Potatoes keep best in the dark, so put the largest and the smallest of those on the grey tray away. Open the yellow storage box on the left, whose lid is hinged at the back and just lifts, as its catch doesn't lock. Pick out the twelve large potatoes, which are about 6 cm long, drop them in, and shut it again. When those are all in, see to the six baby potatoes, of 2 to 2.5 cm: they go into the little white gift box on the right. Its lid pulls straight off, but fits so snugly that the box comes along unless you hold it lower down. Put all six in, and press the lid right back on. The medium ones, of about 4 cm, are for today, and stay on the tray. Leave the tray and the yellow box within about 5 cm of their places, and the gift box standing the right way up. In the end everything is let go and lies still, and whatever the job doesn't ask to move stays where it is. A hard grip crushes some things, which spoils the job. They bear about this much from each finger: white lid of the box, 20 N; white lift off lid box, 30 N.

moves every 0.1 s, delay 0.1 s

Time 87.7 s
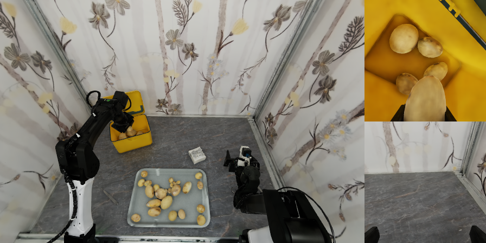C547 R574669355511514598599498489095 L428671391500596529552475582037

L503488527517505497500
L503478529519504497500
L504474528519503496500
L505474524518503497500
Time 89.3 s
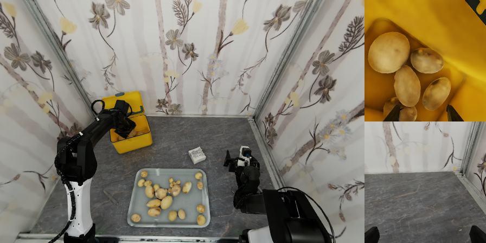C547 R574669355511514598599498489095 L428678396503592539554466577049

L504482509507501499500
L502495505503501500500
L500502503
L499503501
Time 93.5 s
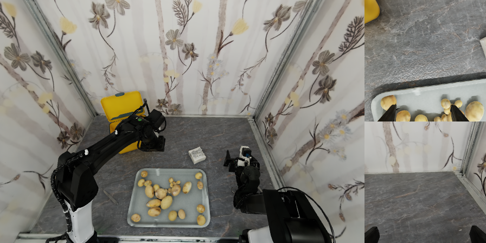C547 R574669355511514598599498489095 L476667354514597518599487489057

L523493462499520506500
L523494463498520506500
L524494464498520506500
L525494466498520505500
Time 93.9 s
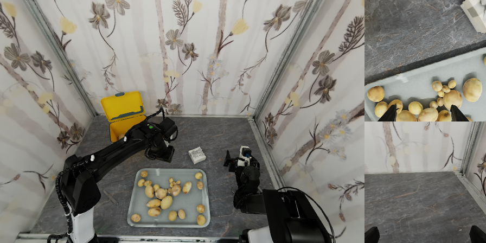C547 R574669355511514598599498489095 L485667343512598513594492468057

L526498467498520506500
L524503468497519507500
L515504477497513506500
L512502480498511505500
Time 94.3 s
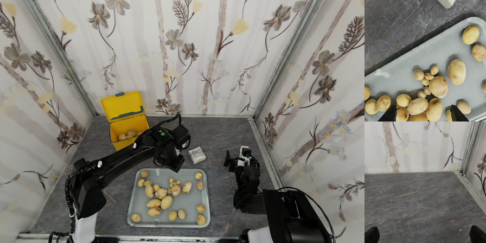C547 R574669355511514598599498489095 L496667332511599509586495448057

L509500482498510505500
L510500483499510505500
L510500483499509504500
L507501484498508504500
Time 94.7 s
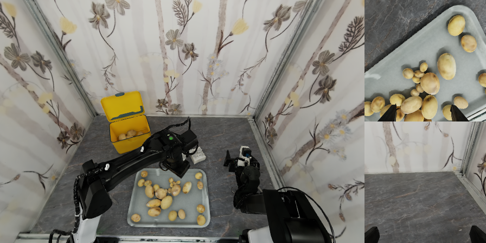C547 R574669355511514598599498489095 L501668328509599507580497439057

L504500488498506503500
L503499491499505503500
L503499491499505503500
L503499490499505503500
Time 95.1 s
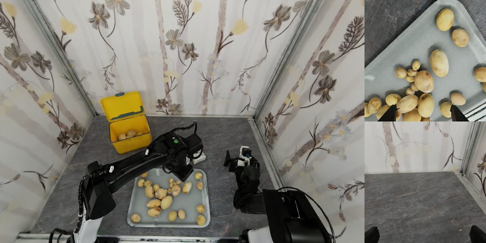C547 R574669355511514598599498489095 L503668325507600505575498434057

L503500490499505503500
L502500491499504503500
L500500494499502502500
L498499496
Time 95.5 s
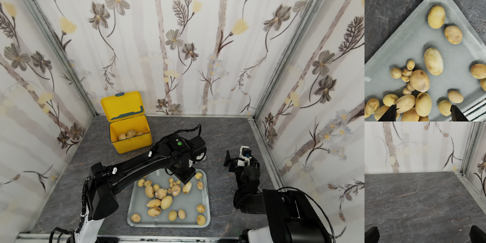C547 R574669355511514598599498489095 L506668322506600505572499431057

L496499497
L496499497
L496499497
L497499497
L497499497
L497499498
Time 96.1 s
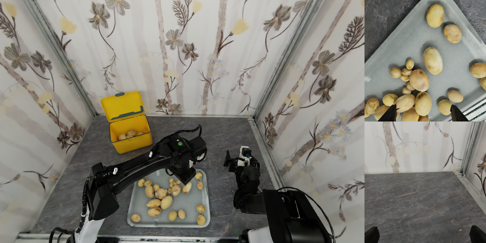C547 R574669355511514598599498489095 L505668322506600504572499430057

L499498498
L499498499
hold
hold
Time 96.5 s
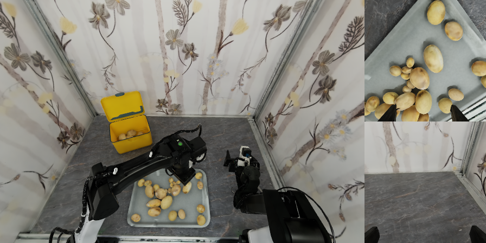C547 R574669355511514598599498489095 L505668321505600503572499430057

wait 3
L495508497500499501500
L490517494499499502500
L486527490498498502500
L487528491499497501500
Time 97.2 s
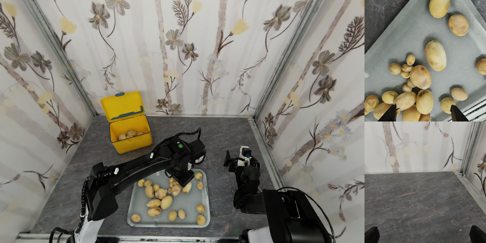C547 R574669355511514598599498489095 L502673320501600501572500430057

L493528495500496499500
L498529499501496498500
L502529501502497497500
L503527503502497497500
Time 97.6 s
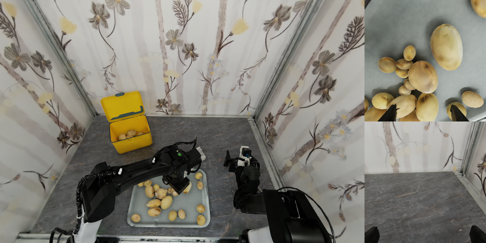C547 R574669355511514598599498489095 L497684317496600498573502432057

L504523504502498497500
L505520504502498497500
L503520503
L502519502
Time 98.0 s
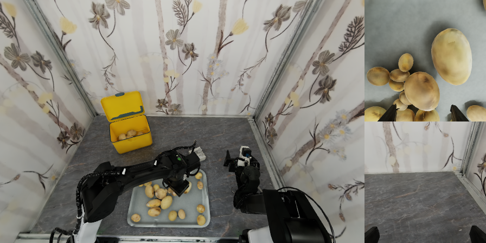C547 R574669355511514598599498489095 L498690317498600500574501433057

L501518501
L500518501
L499517500
L498518499
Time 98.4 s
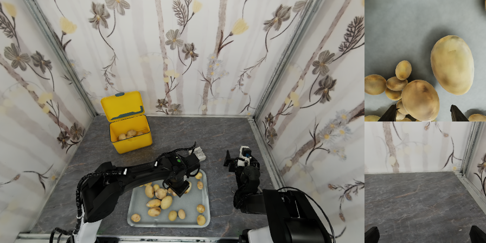C547 R574669355511514598599498489095 L499693317501600501574500433057

L498519499
L497519499
L497517499
L497515499
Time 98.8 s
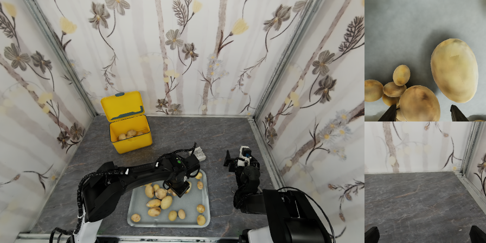C547 R574669355511514598599498489095 L499695318501600501574500433057

L496513498499499502495
L496512498499499502495
L496512498498499503490
L497511497498499502490
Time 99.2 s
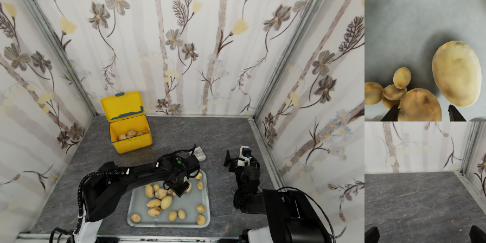C547 R574669355511514598599498489095 L499695318500600502574501433049

L497510497498499502490
L498507498498500501490
L498507497498500501495
L498506497498500501495
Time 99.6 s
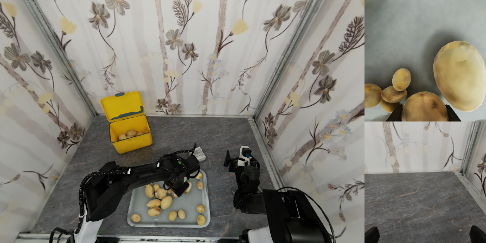C547 R574669355511514598599498489095 L499696318500600501575501433044

L498506498499500501495
L498506498499500501505
L498506498
L497506497
L497506497
L497506497
L497506497
L497506497
L497492497
L497478497
L493456502501497500500
L490435507504495499500
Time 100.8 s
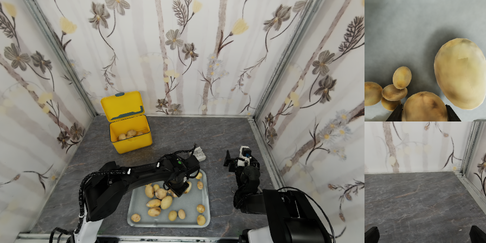C547 R574669355511514598599498489095 L498696317498600500575502434044

L485430517507494497500
L477431524509494496500
L468444530509493496500
L464457532508494497500
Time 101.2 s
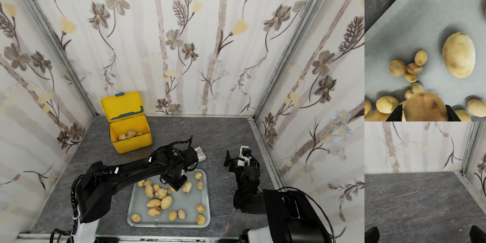C547 R574669355511514598599498489095 L493681322499600504579503439044

L465465532508496498500
L466468531508498498500
L465469530509499498500
L465470530509499497500
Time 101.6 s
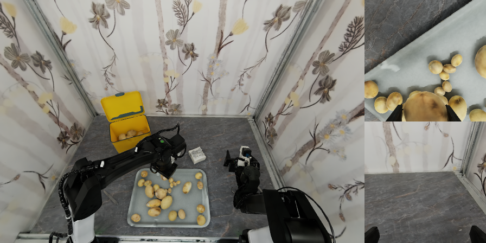C547 R574669355511514598599498489095 L484677331500600507583504445044

L465469530510499497500
L467469532510499497500
L468469532511499497500
L468469532511499497500
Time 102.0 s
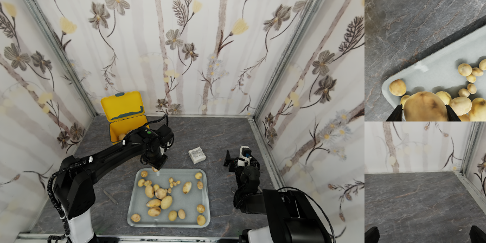C547 R574669355511514598599498489095 L472673341499599511586506450044

L469467534512499497500
L469465534512499496500
L470464536513499496500
L471461537514499496500
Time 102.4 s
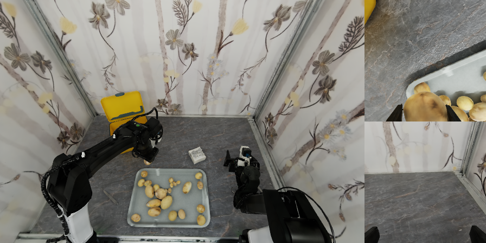C547 R574669355511514598599498489095 L461672350499599514589507454044

L472460538514499496500
L472461538514499496500
L471463538513499497500
L471467537512499497500
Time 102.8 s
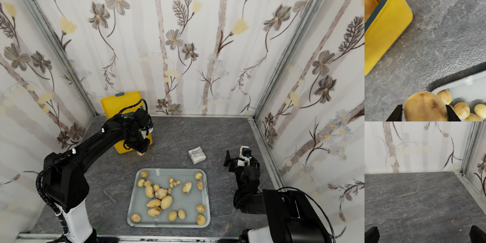C547 R574669355511514598599498489095 L451666360501598521591508459044

L471471536511499497500
L471477535510499498500
L471480536509499498500
L472480538510499497500
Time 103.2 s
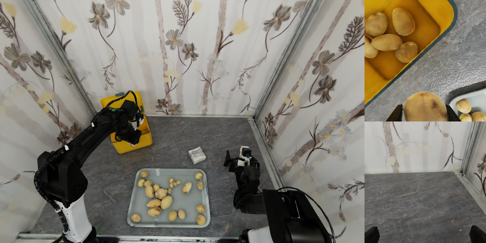C547 R574669355511514598599498489095 L442663368500596526593510464044

L472480538511499497500
L471480538511499497500
L471481538511499498500
L471482540512499498500
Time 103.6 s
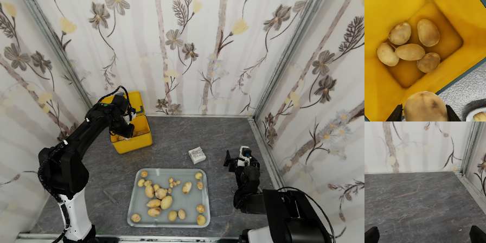C547 R574669355511514598599498489095 L430662379500595531595510470044

L472488538512499498500
L473493537512499498500
L483491529511500498500
L488495526511500498500
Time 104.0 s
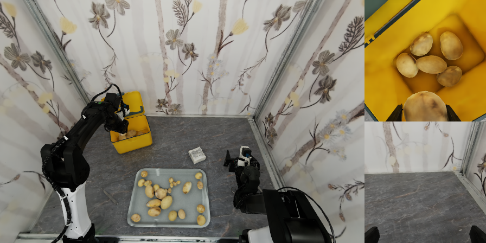C547 R574669355511514598599498489095 L421666387499594534596510475044

L493495524512500498500
L493499522511500498500
L493500518509500499500
L494498516509500499500
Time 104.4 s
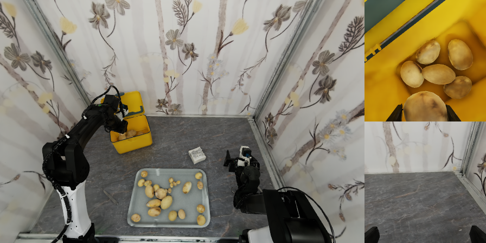C547 R574669355511514598599498489095 L420670391500593537597510476044

L496497515509500499500
L497497513508500499500
L497494513508500499500
L497492514509500499500
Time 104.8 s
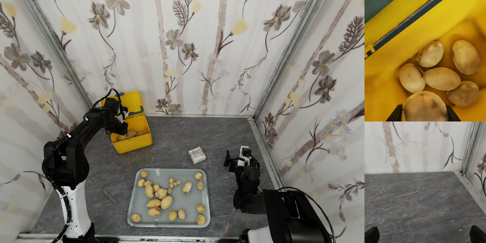C547 R574669355511514598599498489095 L419674391500592538597510476044

L496492513509499499500
L496493512508499499500
L496488512508499499500
L496484512508499499514
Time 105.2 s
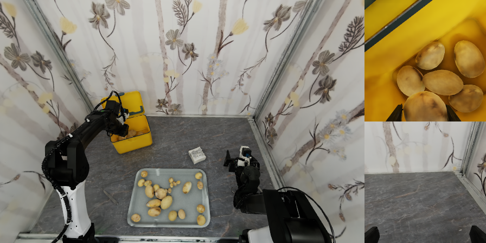C547 R574669355511514598599498489095 L419677392500592540597510477044

L496483511508499499512
L496484510507499499507
L496484508506500499500
L496483508506500500500
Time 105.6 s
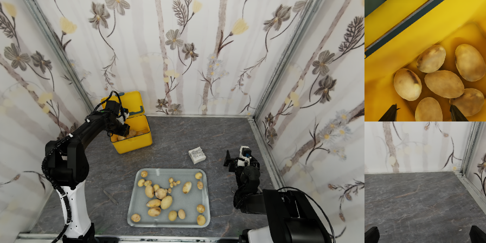C547 R574669355511514598599498489095 L419677393500591541597510477056

L497484507505500500500
L500485506505500500500
L501486505504501500500
L501486504504501500500
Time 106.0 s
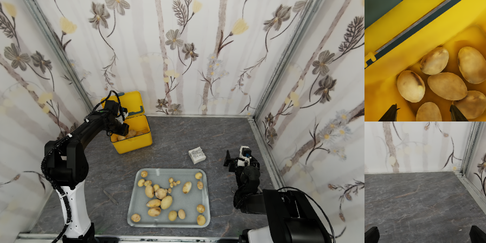C547 R574669355511514598599498489095 L418677394500590543597510478056

L501487503503501500500
L501489502
L500493501
L500498500
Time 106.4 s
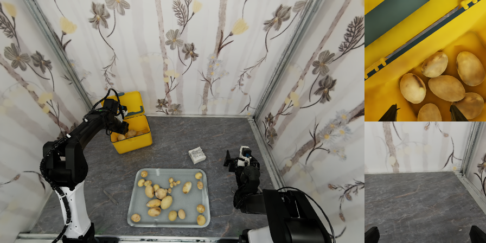C547 R574669355511514598599498489095 L418673395501589546597511478056

L500502499
L500503499
L500504499
L500503499
L500503499
L500503499
L500503499
L500503499
L500503499
L500503499
L500502500
L500502500
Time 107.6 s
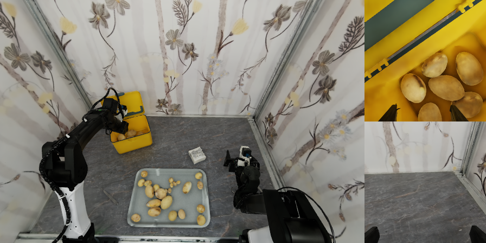C547 R574669355511514598599498489095 L418673395501589546597511478056

L500502500
L500502500
L500503500
L500503500
L500503500
L500502500
L503490496498500500500
L506477493497501500500
L515470485496502500500
L523472477494503500500
L532484467492504500500
